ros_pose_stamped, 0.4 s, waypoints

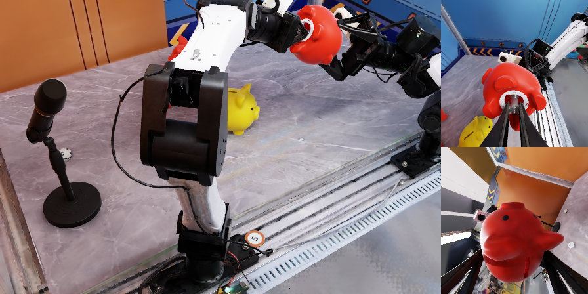R 176 -93 269, 31 89 33, 40 20 -90, 94. L 185 -17 307, 7 -90 -42, -100 -8 2, 16. Camera -416 520 712, 64 -39 -66, -52 -86 0
right_pose: {position: {x: 0.1756, y: -0.0927, z: 0.2692}, orientation: {x: -0.578, y: 0.004, z: -0.261, w: 0.773}}
right_gripper: {position: 0.0936}
left_pose: {position: {x: 0.1846, y: -0.0171, z: 0.3070}, orientation: {x: 0.624, y: -0.569, z: 0.389, w: 0.369}}
left_gripper: {position: 0.0158}

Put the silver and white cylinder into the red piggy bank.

right_pose: {position: {x: 0.1761, y: -0.0928, z: 0.2687}, orientation: {x: -0.578, y: 0.005, z: -0.261, w: 0.773}}
right_gripper: {position: 0.0531}
left_pose: {position: {x: 0.1856, y: -0.0215, z: 0.3087}, orientation: {x: 0.616, y: -0.555, z: 0.410, w: 0.379}}
left_gripper: {position: 0.0012}
